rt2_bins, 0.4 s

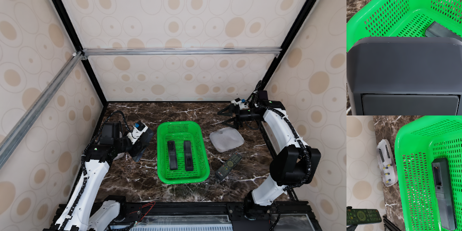R 371 -196 271, 27 83 -50, -11 -49 -87, 76. L 258 193 239, 53 -59 -60, -75 -66 -2, 48. Camera -129 65 881, 65 -1 -76, -1 -100 1

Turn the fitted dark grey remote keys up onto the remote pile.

0 119 144 128 133 166 123 50 129 86 129 106 103 109 247
